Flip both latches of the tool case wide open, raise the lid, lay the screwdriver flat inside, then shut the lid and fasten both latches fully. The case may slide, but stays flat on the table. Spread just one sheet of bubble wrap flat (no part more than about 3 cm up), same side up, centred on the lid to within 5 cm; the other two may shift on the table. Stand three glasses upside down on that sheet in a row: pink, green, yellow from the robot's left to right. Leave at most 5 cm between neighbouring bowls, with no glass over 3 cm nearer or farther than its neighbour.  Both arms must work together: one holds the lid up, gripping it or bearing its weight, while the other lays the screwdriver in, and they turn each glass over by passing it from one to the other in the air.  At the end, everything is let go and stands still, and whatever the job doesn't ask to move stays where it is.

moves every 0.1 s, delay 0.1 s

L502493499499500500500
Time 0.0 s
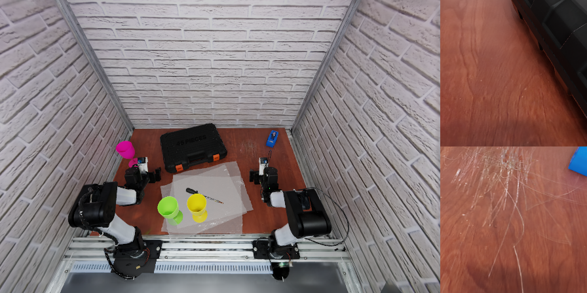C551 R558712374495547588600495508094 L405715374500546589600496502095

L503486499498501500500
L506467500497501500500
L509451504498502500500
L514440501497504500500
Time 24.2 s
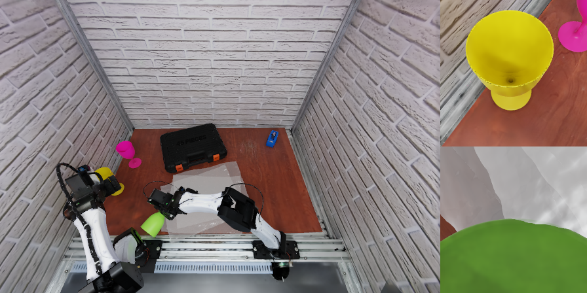C551 R432719317453586521573551455051 L374679328458569559581499558094

R501500504
R501500503
hold
hold
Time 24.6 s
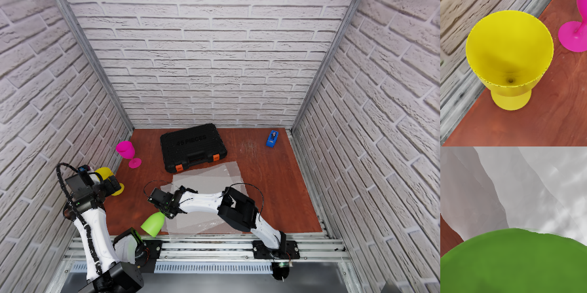C551 R433719319453585522572552454051 L374679328458569559581499558094

hold
hold
R500501499500500500460
R500501499500500500460
R500501499500500500468
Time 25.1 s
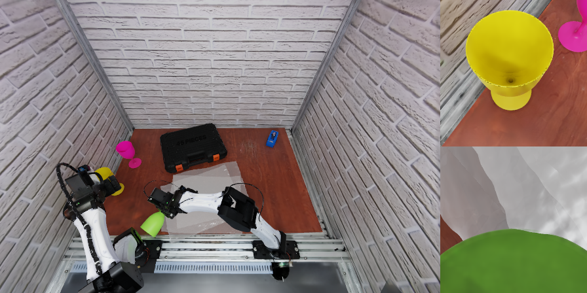C551 R432719319453585523572552454024 L374679328458569559581499558094

R501501499500499500485
R501501499500499500486
R501501499500499500486
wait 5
R504494500 L503495503502499498500
R506486501 L505491505504497496500
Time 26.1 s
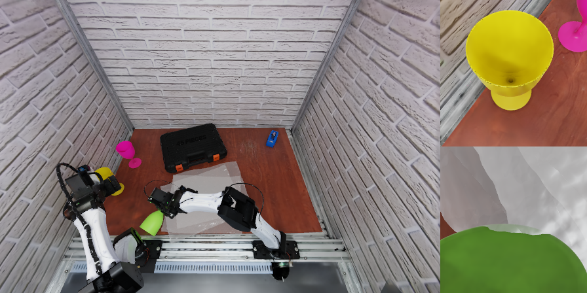C551 R432719319453585523572552454015 L374679328458569559581499558094

R511472504 L514479514511496490500
R515457507 L523467522517496486500
R517442515502501501490 L533459528523496481500
R512428520504502505490 L539460530526495477500
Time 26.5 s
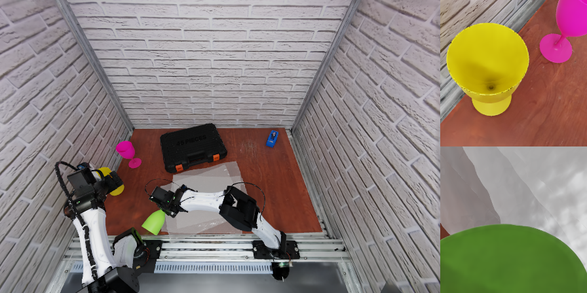C551 R435718320455586522573550454015 L377676332461567564580490559094

R507417537510507513490 L544464528526496472500
R508414552516511518490 L546464527526497470500
R516414566521516520490 L546462523525497468500
R522416573525520521490 L548461521524498467500
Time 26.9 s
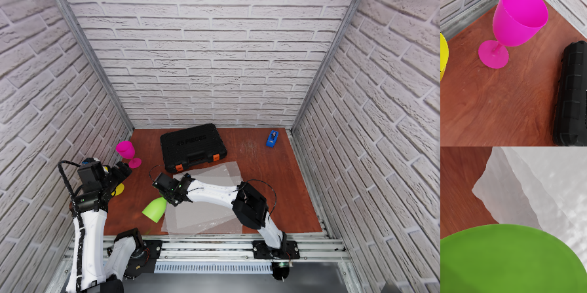C551 R439699332450581532565559453015 L393668342478559578572455553094

R529417572526522521490 L549463516522499465500
R532416568526522522490 L549464513520501464500
R538412563526522522490 L548466508517502463500
R543408560527523523490 L548470505514503462500
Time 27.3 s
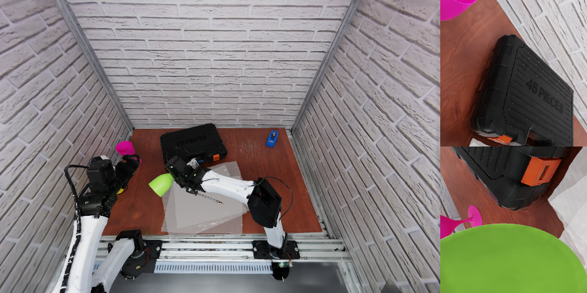C551 R449683354449563558545577455015 L409659347498546589553425540094

R547410552526523522490 L549475501510505462500
R549413545525522521490 L548478498508506461500
R540428532520517517490 L545480496505506463500
R532440523516513514490 L543480493503507464500
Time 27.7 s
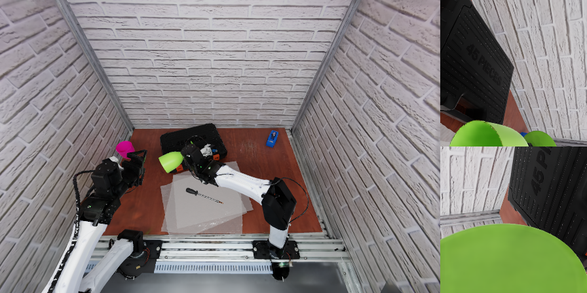C551 R463665370457542580523591465015 L425652346519533593524407528094

R518455511512508511490 L537481492502507469500
R510467504508504508490 L531483492501506473500
R504471499506502506490 L521487494501505481500
R503472499506501506490 L515490496501504487500
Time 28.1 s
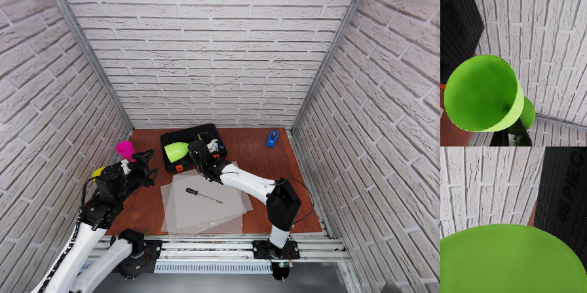C551 R469660376462533586515594470015 L438648344535524591499404526094

R503471498506501506490 L508493498501502493500
R503472498505500506490 L506494498501502496500
R503472498505500506490 L504496498
R503473498505500505490 L502496499
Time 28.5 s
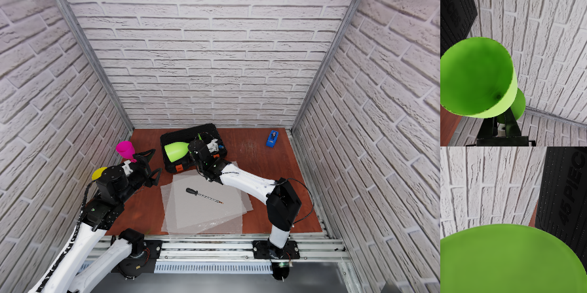C551 R469659376462533587514594471015 L440647343538522590492404527094

R502474498505500505490 L502496499
R501480499504500504490 L502496499
R500489500502500502490 L502496499
R499496500 L502497499
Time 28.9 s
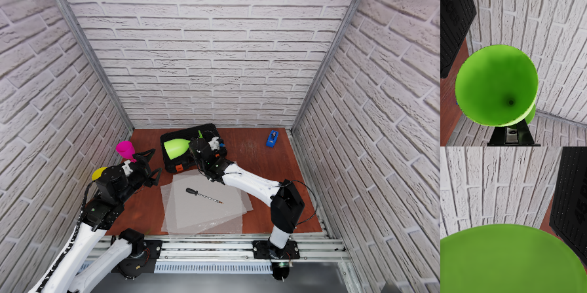C551 R470653375461528588510596474015 L440647343538521590491404526094

L502498499
hold
hold
hold
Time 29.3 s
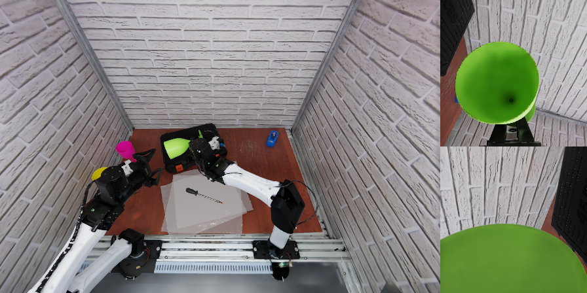C551 R470653375461527588510596475015 L440646343539521590491404526094

hold
hold
R499503500
R499504500
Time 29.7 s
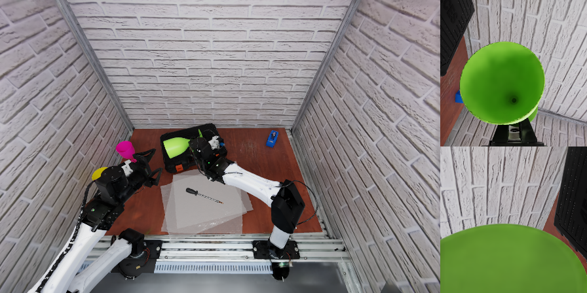C551 R470652375461527588510596475015 L440646343539521590491404526094

R499503500
R499503500
R499503500
R499502500
R499502500
R499502500 L501500505501497498500
R499502500 L502500510502495496500
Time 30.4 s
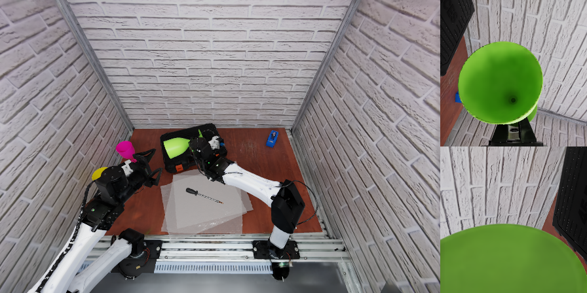C551 R470652375461527588510596475015 L441646343539520590491404526094

R499502500 L508506518503493494500
R499502500 L511514526502491493500
R499502500 L514519531501492494500
R499502500 L512515532502492494500
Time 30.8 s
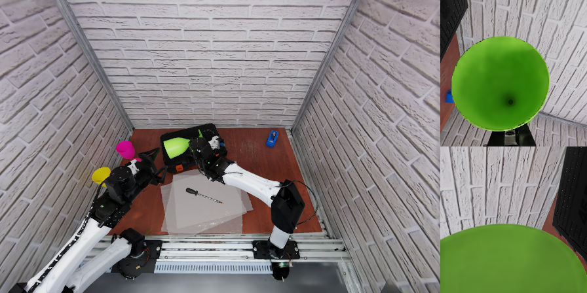C551 R470652375461527588510596475015 L445649347538517591486404524094

L509508533503494495500
R499502500 L509503533503496496500
R499502500 L508501533503497498500
L507499532503498498500
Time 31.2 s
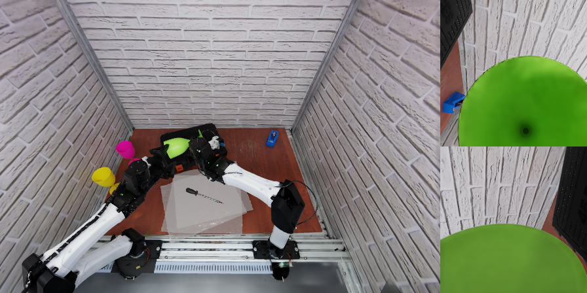C551 R470652375461527588511596475015 L451655357535518592483405525094

L504496525502498499500
R498497499 L501493519502498499500
R498496499 L499491511
R498497499 L497492507
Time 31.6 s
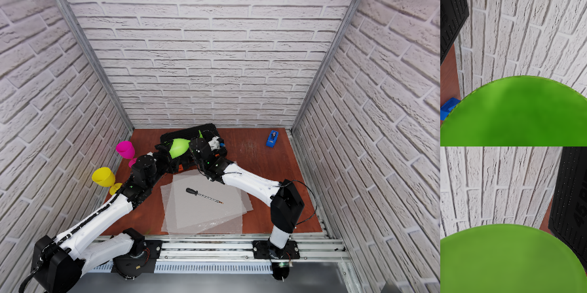C551 R471653376462528588512596474015 L453656364534517592482405524094

R499497500 L497492505
L497493505
L497494505
L497494505
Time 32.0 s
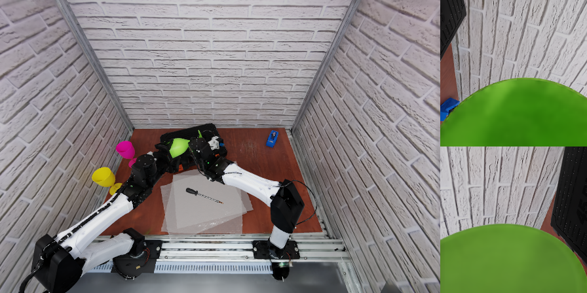C551 R470653375461528588511596475015 L453656365534516593482405524094

L497495504
L498497502
hold
hold
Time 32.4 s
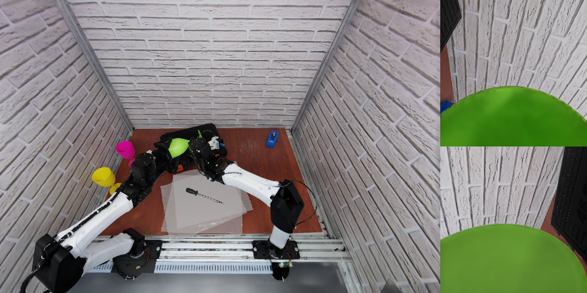C551 R470653375461528588510596475014 L452654366533515593481404522094

hold
L501501500500500500475
L501500500500500500475
L500500500500500500487
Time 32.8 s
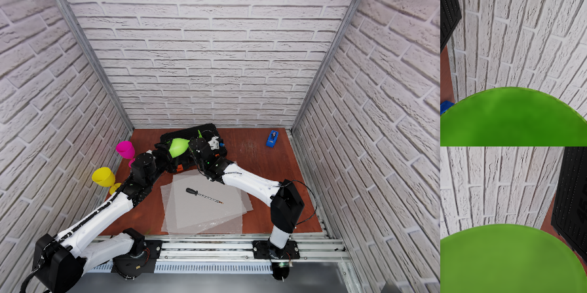C551 R470653375461527588510596475014 L452654366533515593481404523082

L500500500500500500489
L501500500500500500490
L501500500500500500490
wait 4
R501500500500500500540 L500500500500500500506
R501499500500500500540
R501498499500501500536
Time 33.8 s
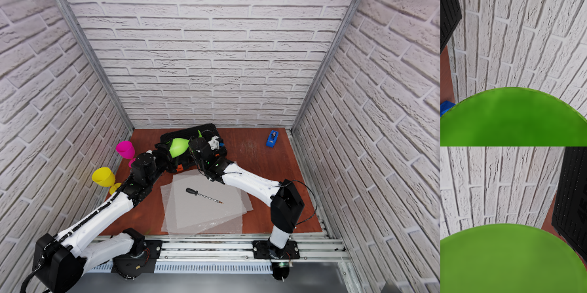C551 R470652375461527588510596475037 L452655366533516593481404523081

R502498497500501500508
R508495488
R514492478500502500500
R520491463 L498498499
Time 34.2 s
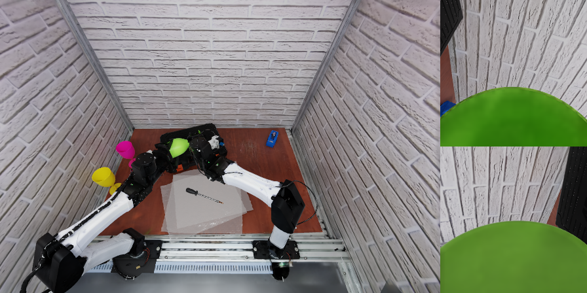C551 R470649375460525588508597476059 L452655366533516593481404523081

R524497453498502498500 L498498500
R520508457497501495500 L489499503501497500500
R517516466496502494500 L480499506501494500500
R510524481495502492500 L467500510501490502500
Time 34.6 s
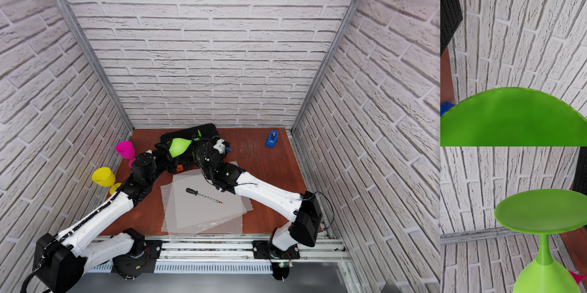C551 R476640361458520589503598479059 L451655367532516594481404523081

R505529491495502492500 L460501512500489504500
R503529496495502492500 L459505509499491515500
R503527497496501493500 L462510505498495526500
R502526497496501493500 L468513500495501538500
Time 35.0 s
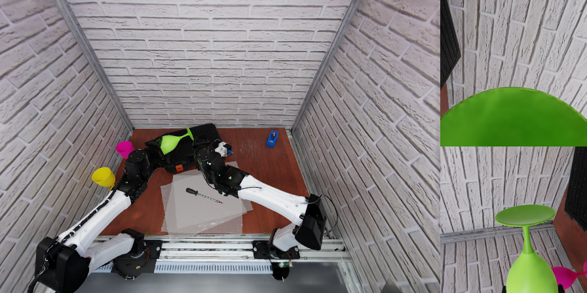C551 R477640359459521589504598478059 L437656371518518597484404521081

R502525497496501493500 L469515496493504546500
R502523497496501494500 L469517492491507551500
R501520497497501494500 L468520488489509553500
R500514498498500496500 L468523485486512553500
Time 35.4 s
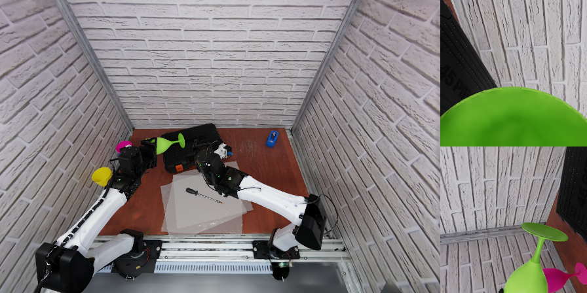C551 R478644358460525588507597476059 L426660371509530595524407527081

R500507500 L468525483485514552500
R500503501 L469527479483516551500
L470529476482518550500
L472531474481520547500
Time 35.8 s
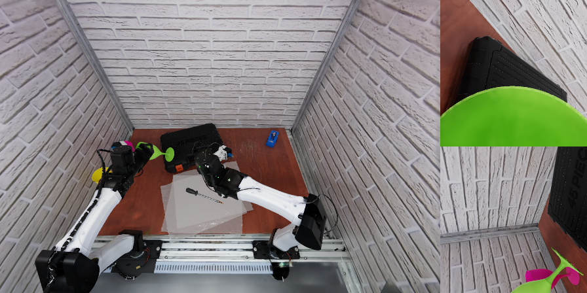C551 R478646357461527588509596475059 L414666367499546589566434534081

L473531473481521545500
L476531474482521540500
L480532475483520535500
L485536476484518528500
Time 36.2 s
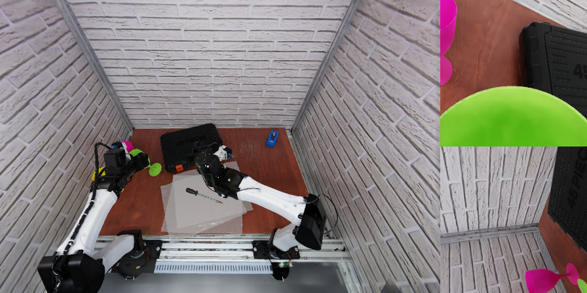C551 R478646357461527588509596475059 L405673361492557582589468531081

L488542477484516523500
L492540480486512516500
L495534483489509511500
L499522488493506506500
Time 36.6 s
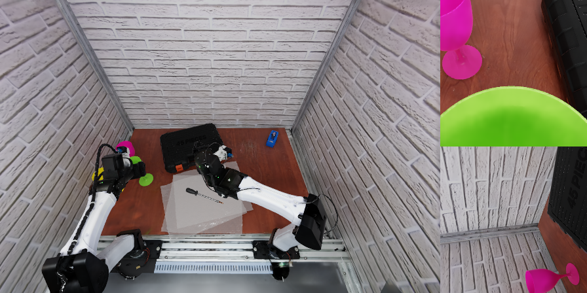C551 R478647357461527588509596475059 L400681356488565575598494520081

L500515491495504503500
L501511493497503502500
L501511493497502501500
L501511493497501500500
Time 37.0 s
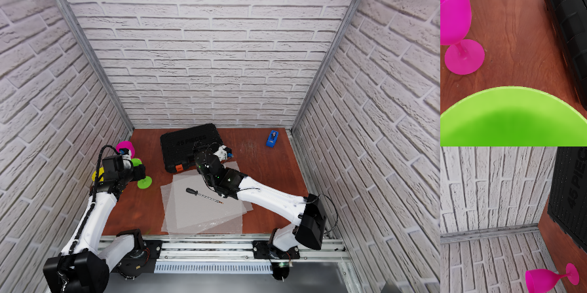C551 R478647357461527588510596475059 L399684355488567573599499516081

L501511494497501500500
L501509495497501500500
L501506496
L500503497
